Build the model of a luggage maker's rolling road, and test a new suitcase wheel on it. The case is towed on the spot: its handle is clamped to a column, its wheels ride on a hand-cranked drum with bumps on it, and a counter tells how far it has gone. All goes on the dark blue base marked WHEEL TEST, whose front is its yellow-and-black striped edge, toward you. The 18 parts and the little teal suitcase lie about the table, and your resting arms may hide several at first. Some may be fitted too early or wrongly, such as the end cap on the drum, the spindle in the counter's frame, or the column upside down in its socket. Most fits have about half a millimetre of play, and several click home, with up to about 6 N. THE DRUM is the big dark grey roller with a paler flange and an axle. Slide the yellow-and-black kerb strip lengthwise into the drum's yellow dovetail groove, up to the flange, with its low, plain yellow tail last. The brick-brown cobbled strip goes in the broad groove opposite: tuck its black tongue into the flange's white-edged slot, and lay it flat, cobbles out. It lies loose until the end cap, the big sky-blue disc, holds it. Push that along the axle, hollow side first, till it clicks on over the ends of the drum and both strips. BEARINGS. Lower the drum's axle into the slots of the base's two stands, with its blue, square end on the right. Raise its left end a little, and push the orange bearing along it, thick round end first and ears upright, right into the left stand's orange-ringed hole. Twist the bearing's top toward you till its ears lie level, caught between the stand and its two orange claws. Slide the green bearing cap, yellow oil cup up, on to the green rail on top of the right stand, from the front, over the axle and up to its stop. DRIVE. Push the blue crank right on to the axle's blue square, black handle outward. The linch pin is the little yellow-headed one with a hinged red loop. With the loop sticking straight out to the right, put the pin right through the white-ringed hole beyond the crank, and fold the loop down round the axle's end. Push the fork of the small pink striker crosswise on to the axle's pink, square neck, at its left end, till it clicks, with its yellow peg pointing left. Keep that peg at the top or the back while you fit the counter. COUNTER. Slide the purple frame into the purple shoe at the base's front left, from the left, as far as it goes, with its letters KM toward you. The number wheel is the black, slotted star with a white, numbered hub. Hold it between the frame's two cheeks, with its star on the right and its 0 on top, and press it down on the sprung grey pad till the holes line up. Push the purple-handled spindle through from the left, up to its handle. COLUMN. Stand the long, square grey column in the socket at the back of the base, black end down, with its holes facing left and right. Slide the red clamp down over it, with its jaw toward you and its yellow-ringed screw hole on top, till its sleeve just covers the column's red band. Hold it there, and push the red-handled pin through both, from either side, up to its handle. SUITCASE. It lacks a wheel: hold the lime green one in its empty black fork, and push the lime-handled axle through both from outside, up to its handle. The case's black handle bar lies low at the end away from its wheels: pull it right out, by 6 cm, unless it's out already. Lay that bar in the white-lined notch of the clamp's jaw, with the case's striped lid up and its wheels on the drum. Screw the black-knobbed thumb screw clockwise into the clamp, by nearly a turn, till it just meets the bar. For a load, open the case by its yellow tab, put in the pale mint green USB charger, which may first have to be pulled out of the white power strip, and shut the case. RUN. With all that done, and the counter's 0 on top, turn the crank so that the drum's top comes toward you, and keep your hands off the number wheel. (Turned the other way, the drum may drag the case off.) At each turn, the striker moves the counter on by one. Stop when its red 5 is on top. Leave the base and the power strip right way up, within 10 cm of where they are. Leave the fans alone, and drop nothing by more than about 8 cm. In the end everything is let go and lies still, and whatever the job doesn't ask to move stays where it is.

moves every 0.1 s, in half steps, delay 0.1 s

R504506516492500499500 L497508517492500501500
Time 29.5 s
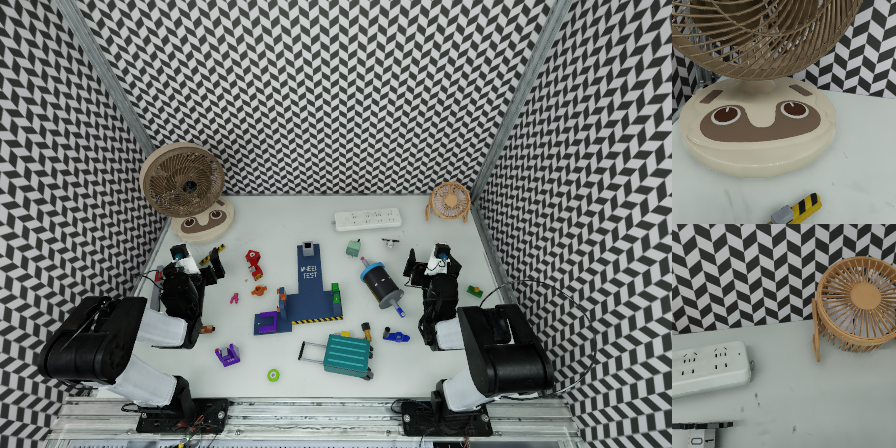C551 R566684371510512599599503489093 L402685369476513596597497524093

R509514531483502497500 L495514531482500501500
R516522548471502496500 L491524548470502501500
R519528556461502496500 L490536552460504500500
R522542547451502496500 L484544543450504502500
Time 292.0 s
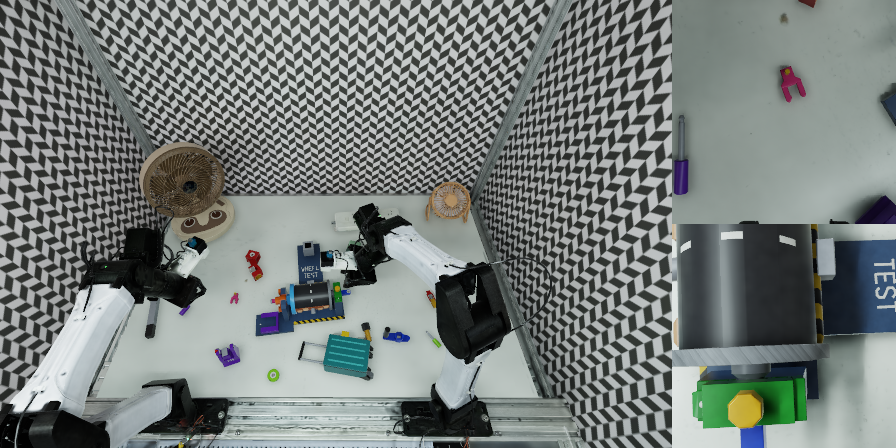C551 R508691353452588500490494599039 L415676337517591539591500459026

R578520439484500499500
R584532430482502499500
R587530434484504500500
R580524431486504504500
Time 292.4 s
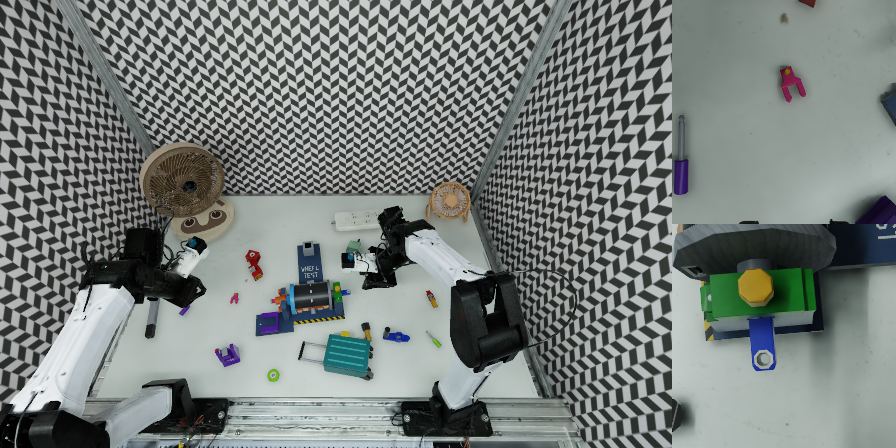C551 R521694351453588502494495600039 L415676337517591539591500459026

R572522430487502506500
R567526425489502508500
R563528421489504510500
R558528416490504512500
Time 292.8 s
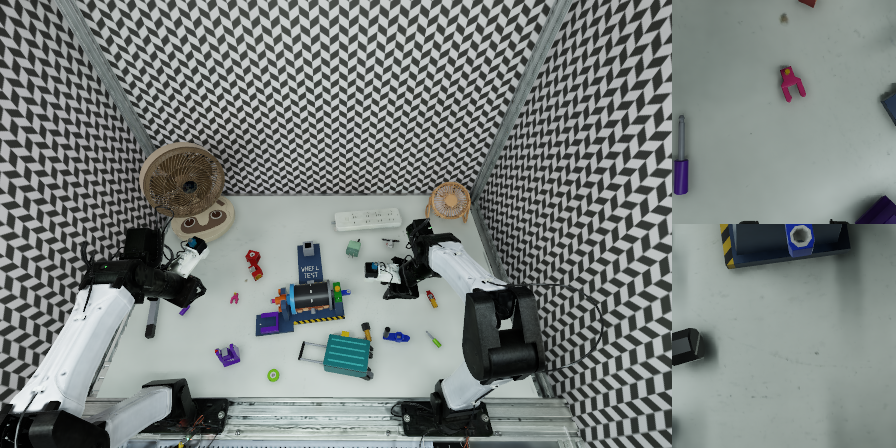C551 R535698346452588504500496600039 L415676337517591539591500459026

R549528413490504514500
R539526415492504513500
R528524417492502513500
R519518424492500511500
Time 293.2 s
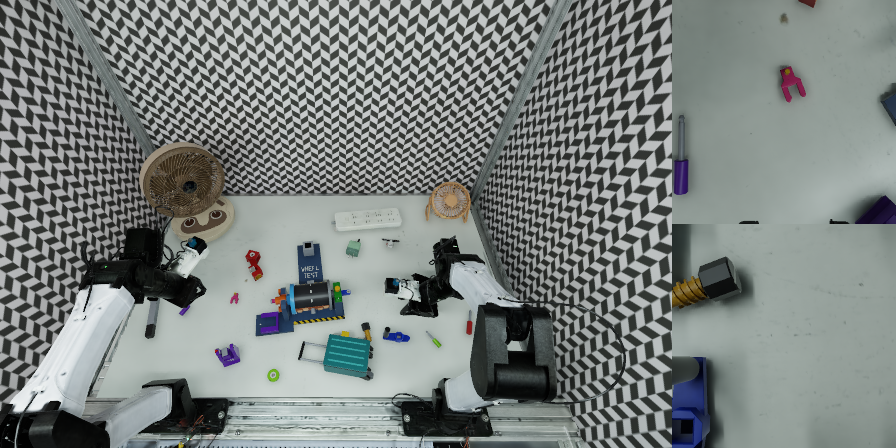C551 R545703337450586507506495600039 L415676337517591539591500459026

R505510443492498511500
R497510444490498512500
R495510442490500512500
R494512438488502512500
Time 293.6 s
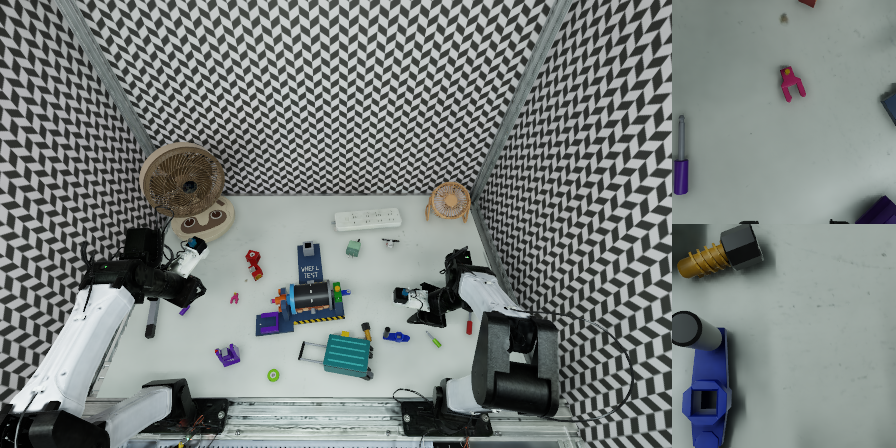C551 R549705333448585509507493600039 L415676337517591539591500459026

R493510442487502510500
R492508447487502510500
R490508447487502510500
R490508447488502512500
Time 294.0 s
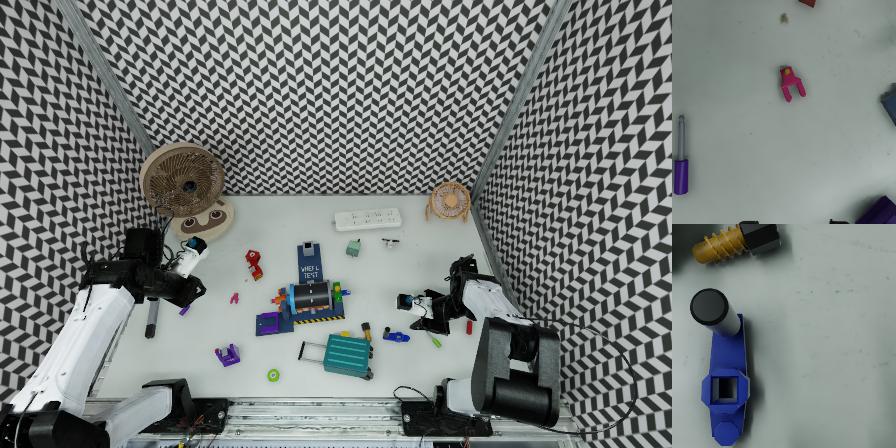C551 R551707330448585511508492599039 L415676337517591539591500459026

R490508447486502512500
R488506451485502510500
R483502456485500510500
R481500458485500510500
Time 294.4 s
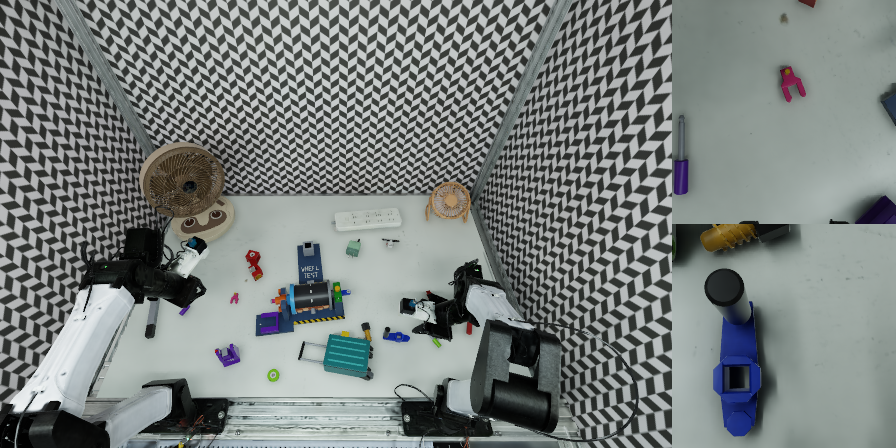C551 R552708328447584512510492599039 L415676337517591539591500459026

R481500458485500510500
R481500458485500510500
R481500458485500510500
R484500462485500508500
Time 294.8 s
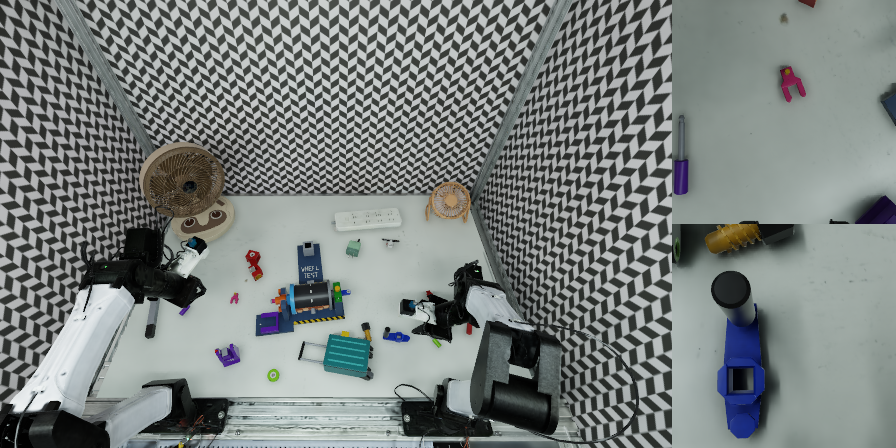C551 R552708327446584512509492599039 L415676337517591539591500459026

R487500472487500506500
R491500479490500504500
R494500487494500503500
R497500492
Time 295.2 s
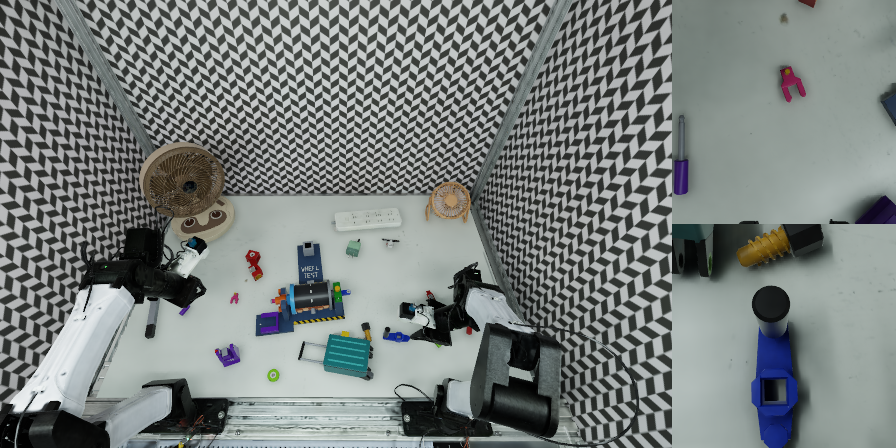C551 R550708324444582508510497599039 L415676337517591539591500459026

hold
hold
hold
hold
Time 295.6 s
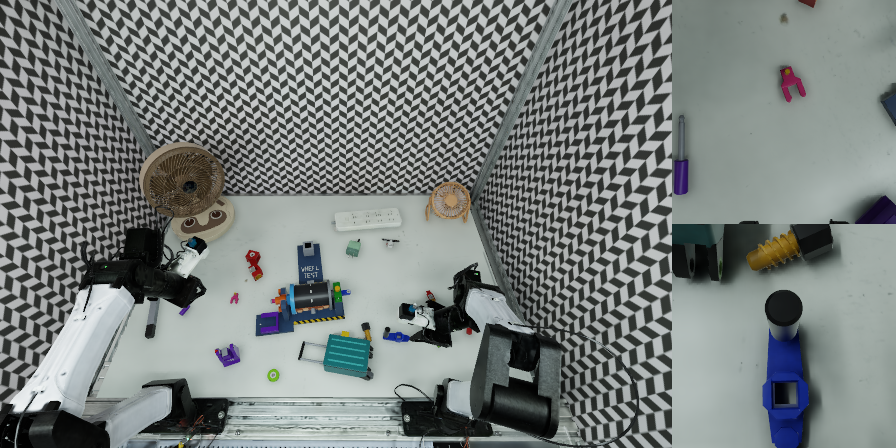C551 R550708323443582507510498600039 L415676337517591539591500459026

R488516502498500500500
R480530501
R476534504
R479534509
R484530517
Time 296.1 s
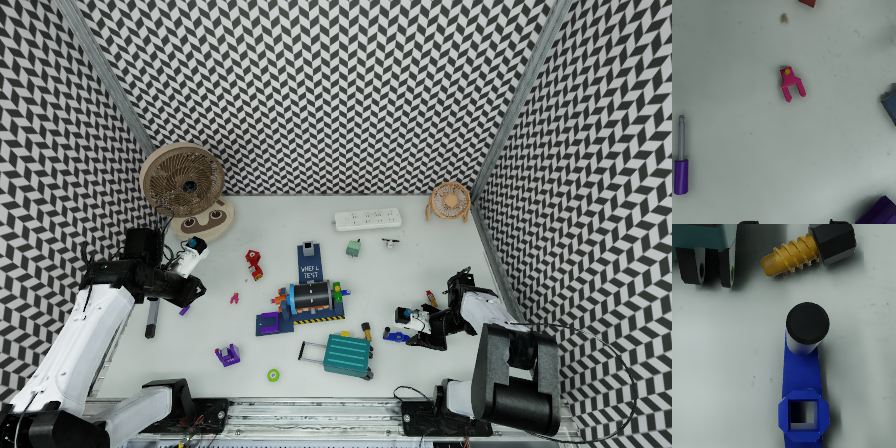C551 R547711321443582505508500600039 L415676337517591539591500459026

R489528518
R490526516
R492520515
R492518513
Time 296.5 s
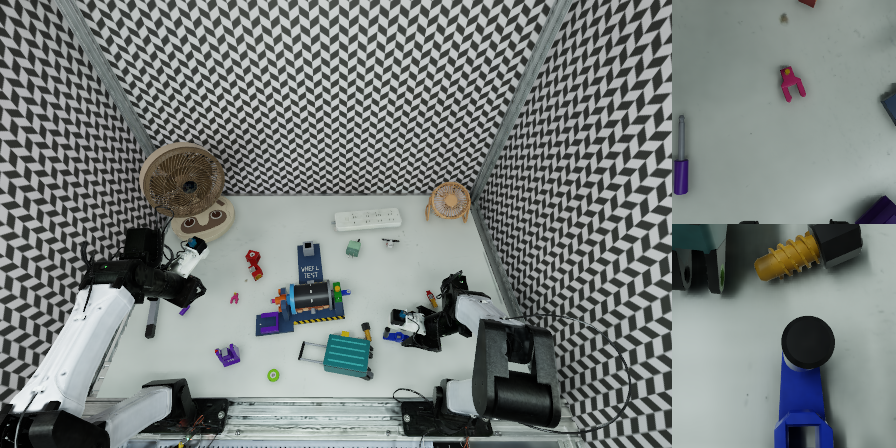C551 R545715322443582505509500600039 L415676337517591539591500459026

R490518514
R490520512
R492518511
R496512511
